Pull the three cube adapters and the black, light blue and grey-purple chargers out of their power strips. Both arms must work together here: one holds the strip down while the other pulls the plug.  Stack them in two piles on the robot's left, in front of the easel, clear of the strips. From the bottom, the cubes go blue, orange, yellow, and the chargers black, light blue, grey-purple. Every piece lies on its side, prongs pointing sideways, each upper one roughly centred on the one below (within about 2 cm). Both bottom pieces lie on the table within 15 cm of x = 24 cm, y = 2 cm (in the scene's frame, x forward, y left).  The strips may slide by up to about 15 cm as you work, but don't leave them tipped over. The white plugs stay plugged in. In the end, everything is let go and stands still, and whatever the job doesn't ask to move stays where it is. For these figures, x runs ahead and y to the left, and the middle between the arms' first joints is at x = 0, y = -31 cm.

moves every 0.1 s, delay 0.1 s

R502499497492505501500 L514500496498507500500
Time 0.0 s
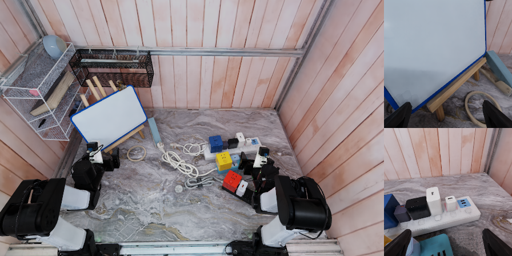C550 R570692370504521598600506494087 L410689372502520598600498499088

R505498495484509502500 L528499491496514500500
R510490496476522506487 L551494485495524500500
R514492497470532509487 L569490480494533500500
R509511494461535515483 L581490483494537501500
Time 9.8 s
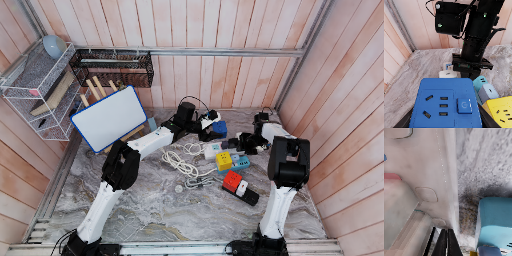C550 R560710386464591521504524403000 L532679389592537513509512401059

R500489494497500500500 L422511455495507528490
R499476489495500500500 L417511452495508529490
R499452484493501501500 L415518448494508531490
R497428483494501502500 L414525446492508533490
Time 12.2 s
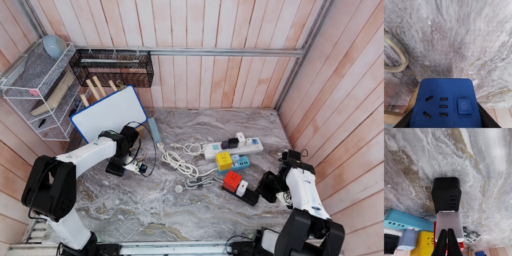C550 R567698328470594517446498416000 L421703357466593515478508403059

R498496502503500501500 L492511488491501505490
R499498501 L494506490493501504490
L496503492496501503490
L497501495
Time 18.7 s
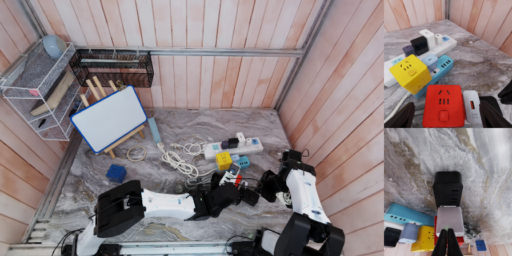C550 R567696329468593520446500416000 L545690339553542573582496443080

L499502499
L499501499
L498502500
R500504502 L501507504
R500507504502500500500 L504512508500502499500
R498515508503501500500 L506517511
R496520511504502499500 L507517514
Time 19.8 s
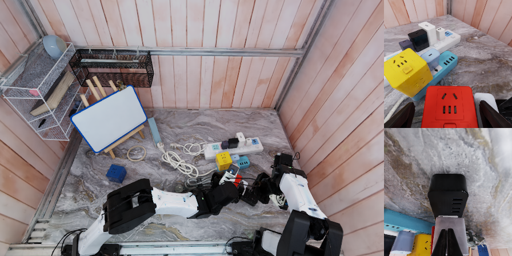C550 R562706331468592522446502416000 L546698343552542574582498443080

R495516507 L503502502
R497514505501499500500 L503502501
R499512500498500500500 L503502501
R499510495496500500500 L502502501
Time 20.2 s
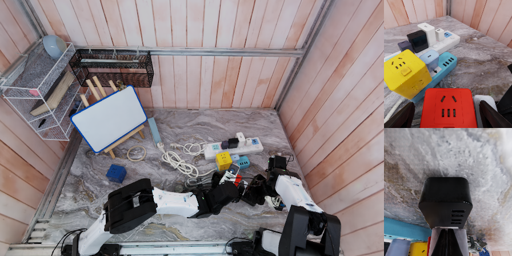C550 R561709332468592523446502416000 L547698343553542574582497443080

R500509494496500499500 L502502500
R500509492495499499500
R500511490494499499500
R500513487493499499500
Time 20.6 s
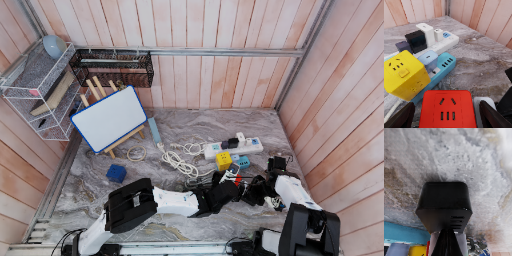C550 R561710332468592522445501416000 L547698344554542573581496442080

R501521476487499497500 L500501499499500501460
R502528464482499496500 L500500500500500501460
R502534452477499495500 L499499500500499500478
R503539441473499494500 L499498500500499500481
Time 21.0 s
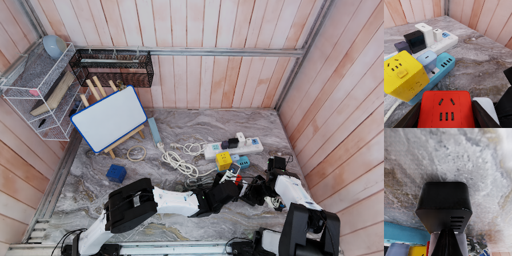C550 R561711332468592522445501416000 L548698344554542573581496442060

R505542432469498492500 L502483503502498495481
R505546420464498491500 L504469505504497491481
R506550407459497489500 L507450508506496486490
R507553395454496488500 L509432510509495480490
R507553395454496488500 L509418512508492477490
R507553396454496488500 L510404514508489474490
R507553396454496488500 L508392514513488468490
R507553396454496488500 L505381514518487460490
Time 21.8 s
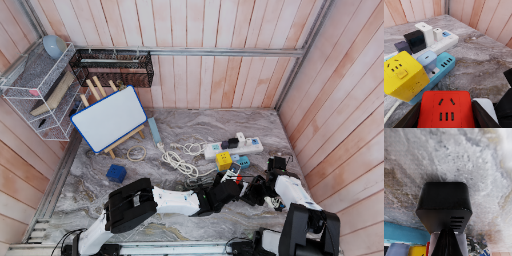C550 R561711332468592522445501416000 L548698344553544572582496442060

R507553396454496488500 L507371516518491460490
R507553396454496488500 L508360519516495460490
R507553396454496488500 L506348516520495454490
R500500500500500500500 L500500500500500500490
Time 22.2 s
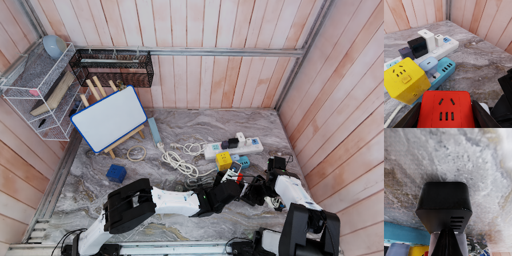C550 R561711331469593521445500416000 L549690345555536575582494443060

R500500500500500500500 L500500500500500500490
R501510494497500499500 L497526496497500509490
R499519485492500499500 L498514498498500504490
R500509493496500499500 L500494498
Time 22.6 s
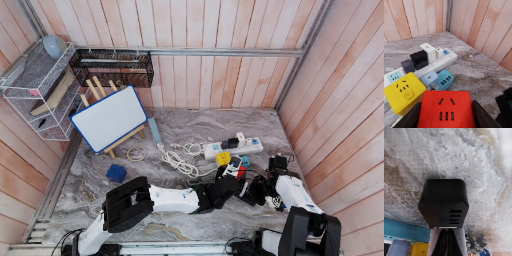C550 R561710329469593520445499417000 L549690347555535576582494444060

R501503500 L501484498501500496490
R502502500 L501483498501500495490
R501502500 L501483498501500495490
R501502500 L501483499502499495490
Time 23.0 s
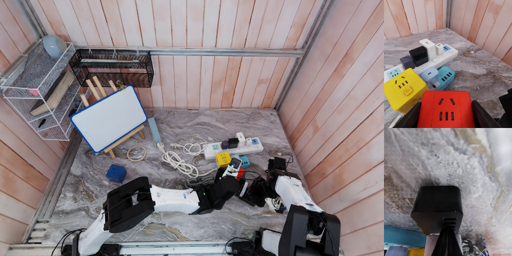C550 R562711329470593520445499417000 L549690347555535576582494443060

R501502500 L501484499502499495490
R501502500 L498474500501499497490
R501502499 L496465499500499500490
R501502499 L477464493493510506490
R501502499 L459467486486520511490
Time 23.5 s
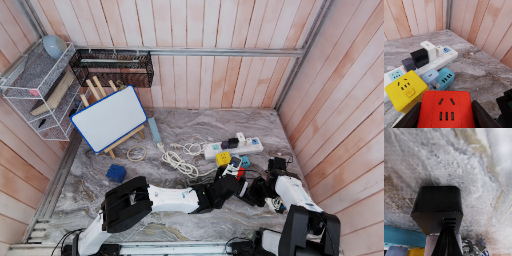C550 R562711329470593520445499417000 L548685346556537574581494442060

R499491494496500501500 L433481483481529517490
R497481488494500501500 L414499487479532523490
R496459485492499502500 L406518485478535529490
R496441485493499502500 L405530477478538532490
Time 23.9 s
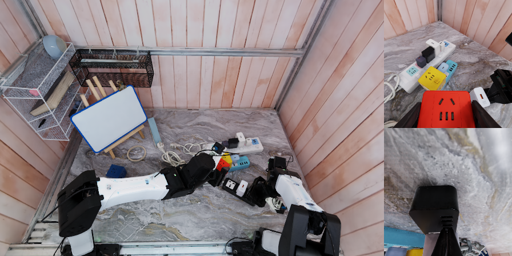C550 R562709328469594516445496417000 L527673346565551556569493428060

R498438511499484501500 L406532471479538533490
R499446531503470501500 L403529469480538533490
R500468550502458501500 L400525470482536534490
R501484558502451501500 L399518473483535534490
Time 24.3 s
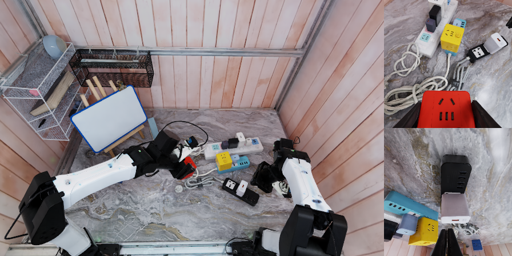C550 R564691337469594513457498410000 L496678347557577530549498413060

R500491557500449502500 L398510475485536536490
R500491553498449503500 L396507476485537539490
R500499548499455503500 L397510480486536544490
R501509542499461502500 L397516485486535550490
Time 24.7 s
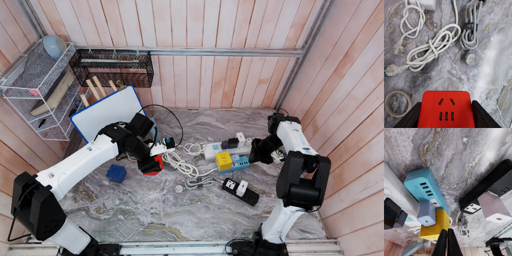C550 R566691365466594497507499400000 L462677349529595512521506402060

R500518525500476501500 L405517492488531553490
R499523516502489501500 L411511500491527554490
R497512501501496501500 L419509508497524552490
R497503497500498501500 L423509513501522551490
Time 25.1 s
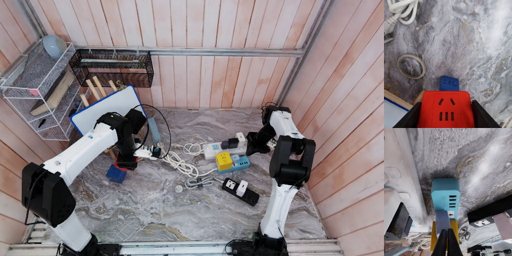C550 R566698372467594491523498403000 L441681352490599509496508400060

R497498496 L441521504497514536490
R496497496 L458532494493507522490
R496497496 L474525492493502511490
R496497497 L485515492494501507490
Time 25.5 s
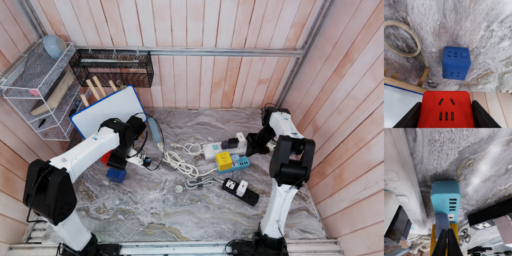C550 R567699372468594491523498403000 L426688354462591514480507402060

R496497497 L490506493494501505490
R496497497 L491505491494501505490
R496497497 L491505489493501505490
R497497497 L490505488492500505490
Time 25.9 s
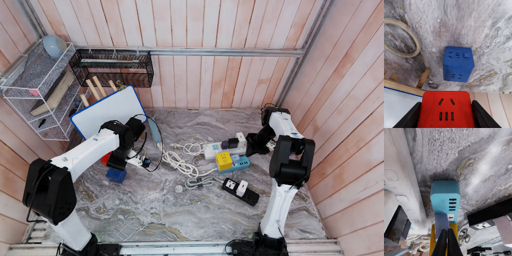C550 R566699372468594490524498403000 L426688355462591516480508402060

R498496498 L491504488493500505490
R499496498 L492504490493500504490
R499497498 L495504492495500503490
R500497499 L497504495496500502490
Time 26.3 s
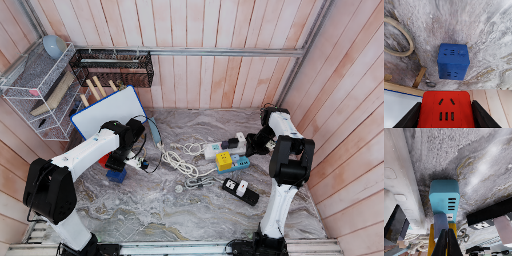C550 R566699371467594489525498403000 L424689353459590512479503402060

R500497500 L499502497
R500497500
R500497501
R500497501
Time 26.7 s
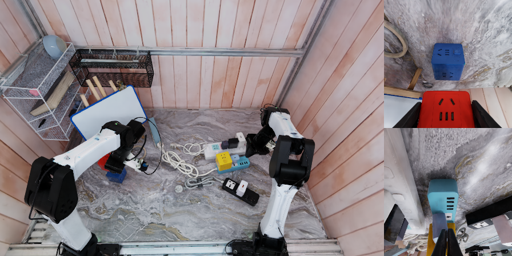C550 R566699371467594489525497403000 L423689352458590510479501402060

R500497501
R500497501
R500498501
R500498501
R500498501
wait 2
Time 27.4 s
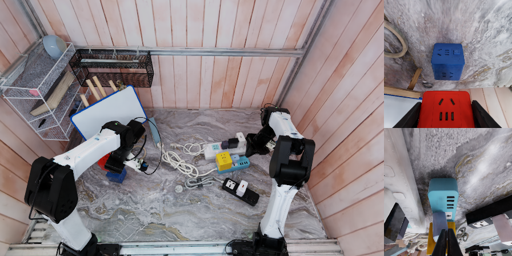C550 R566699371467594489525498403000 L423689352458590510479501402060

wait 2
L502505503501501499490
L503511505502501498490
L503517506502502498490
L503521505501503498490
L503522505501503498490
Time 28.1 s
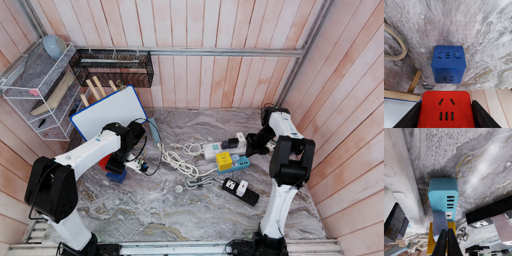C550 R566699371467594489525498403000 L424693353458590510478501402060

L503521505501503497490
L503518504501502497490
L503516503
L503513503
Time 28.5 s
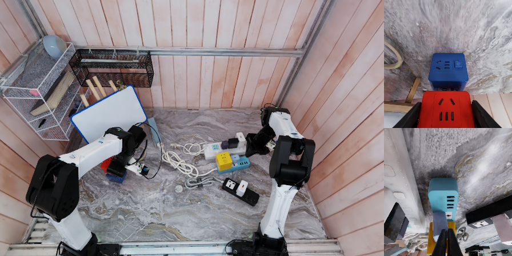C550 R566699371467594489525498403000 L423698353458590511476501403060

L502512502500500498490
L502508501
L502506500
L502505499
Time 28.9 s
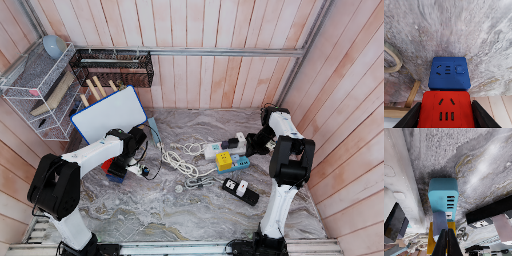C550 R566699371467594489525498403000 L423700353458590511476501403060

L502505499
L502505499
L502505499
L502505499500500498521
L502504499499500498521
L506492493497499498517
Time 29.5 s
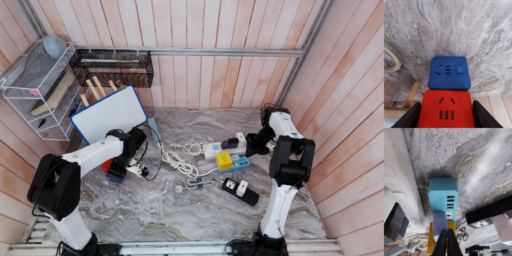C550 R566699371467594489525498403000 L423701353458590511476501403079

L509478489496498499500
L530467482493498489500
L551460478491498478500
L576465478490498463500
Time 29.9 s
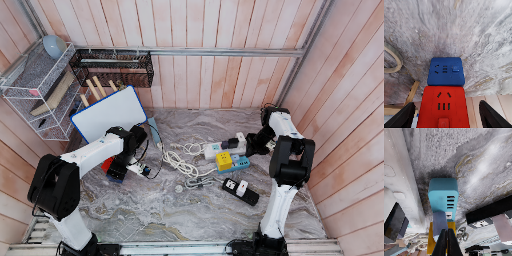C550 R566699371467594489525498403000 L427696351463593508477498403079

L590470480489497453500
L597474489490492448500
L602475498491488446500
L607475512494484445500
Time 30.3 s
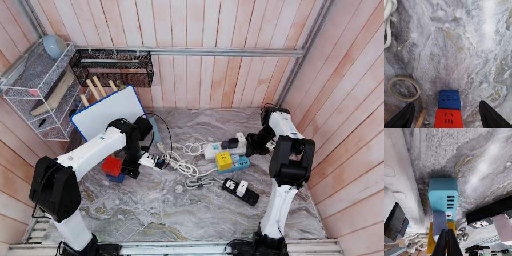C550 R566699371467594489525498403000 L454688348509600499481500402079

L610477522496482445500
L608478526496481446500
L605477526497481447500
L601479524499482449500
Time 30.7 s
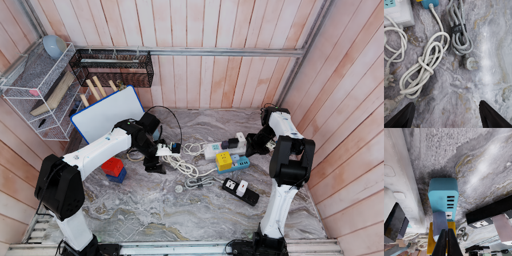C550 R566699371467594489525498403000 L482686353554584501501501400079

L600478526502482449500
L597479531506483453500
L594478535509483456500
L587483535511487464500
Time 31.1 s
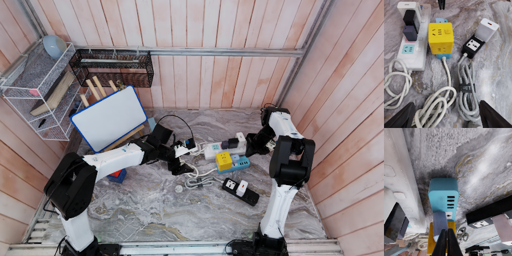C550 R566699371467594490525498403000 L508690358580559512518496402079

L578488531512490472500
L561495523510494482500
L549495518508498489500
L532485514507499491500
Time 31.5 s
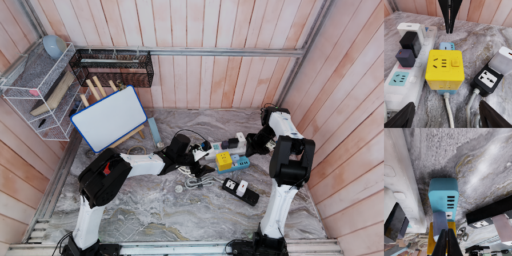C550 R566699371467594490525498403000 L527699362586547518522496403079

L520480511507499493500
L513480508506499494500
L511481507505499494500
L512481506505499494500
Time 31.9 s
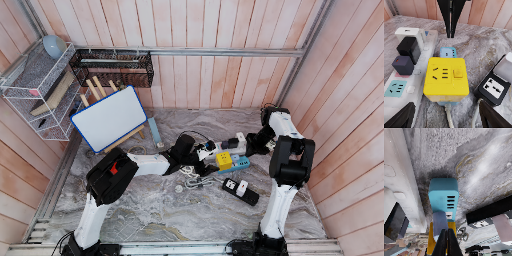C550 R566699371467594490525498403000 L529699363587545519523497403079

L512481506505499494500
L510484505505499495500
L507491503503500497500
L503498501
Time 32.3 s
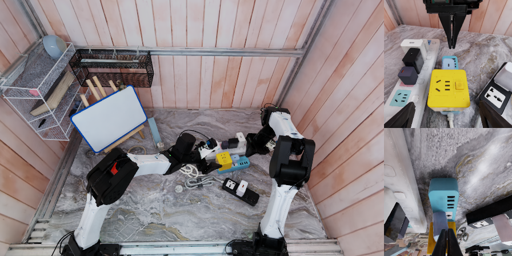C550 R566699371467594490525498403000 L532694365589540521523501403079

hold
L499503500
L499502500
hold
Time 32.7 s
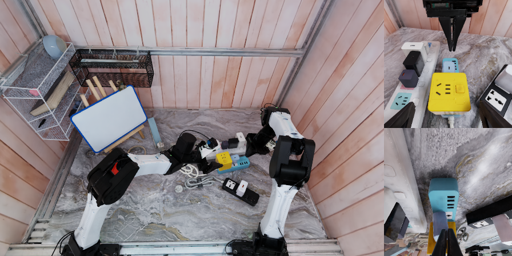C550 R566699371467594490525498403000 L532694365589540522523501403079

hold
R499503501 L505507501
R499507503501501501500 L510513503500499500500
R495513504502501502500 L516519503
R491519504502501502500 L519522502
R485525501501502503500 L518516502
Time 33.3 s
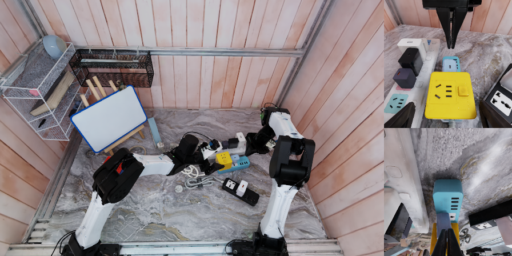C550 R566700372467594492525501403000 L535699366589541522524500403079

R481527501501502503500 L516509503
R481523499 L509500503501500499500
R485519498500501502500 L505496503
R491515497 L502495501
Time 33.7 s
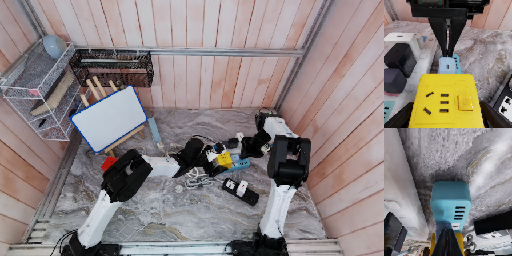C550 R560707372465593493524502403000 L540703366589541522523500403079

R494513497 L501497500
R496513494498500501500
R497512492496499501500
R497513491495499500500
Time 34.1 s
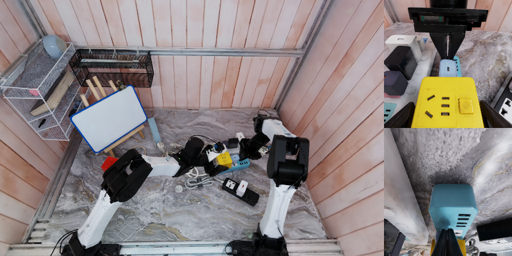C550 R560709372464593494523503403000 L540703366589540522523500403079

R498515490494499500500
R498519488493499499500
R499524486492499498500
R500538479488498496500 L501498500500500499461
R502551473484497495500 L501497500501500499461
R504560467481496493500 L501496501501500499479
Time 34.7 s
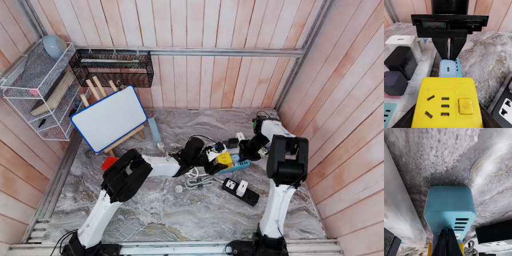C550 R560710371465593493524501403000 L540703366589540521523500403059

R506572459478495491500 L501495501501500499482
R508584450474494489500 L505477504505501494481
R510594442470493487500 L509460506509501490481
R512602432467492485500 L512438508514502484490
R514611423464490483500 L515416509518503479490
R514611423464491483500 L517394510525500474490
R513611423465491483500 L518373511532497469490
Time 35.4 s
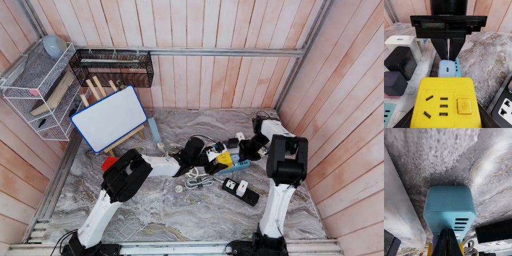C550 R560710371465593491524500403000 L540703366589540521523500403059

R513611423466490483500 L518362510528499465490
R514611424467490483500 L518351508525502461490
R513611424468490483500 L518340506535507461490
R513611424468490483500 L518329505547511461490
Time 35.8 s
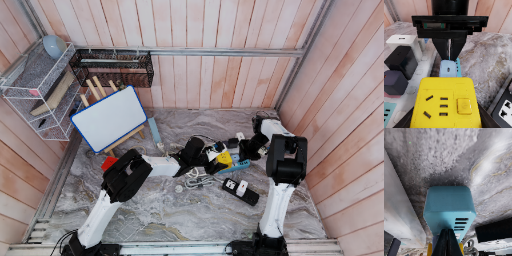C550 R560711371465593490524499403000 L540703366589540522525499403059

R513611424468490483500 L517319502543513458490
R513611424468490483500 L517311500537515454490
R513611424467490484500 L515311502532508461490
R513611423467490484500 L509324500527499471490
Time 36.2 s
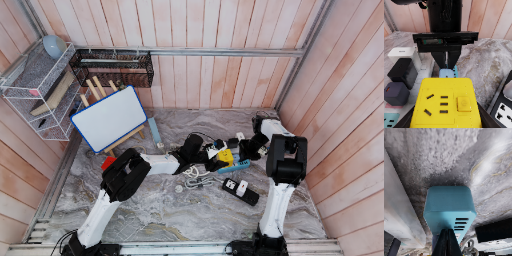C550 R560710371465593490524499403000 L542690370594529520519504402059

R508582445476494489500 L498371486514498487490
R504554467485497494500 L484437480497497506490
R500524483494499498500 L469503481483496521490
R496494499501501503500 L459544480476495530490
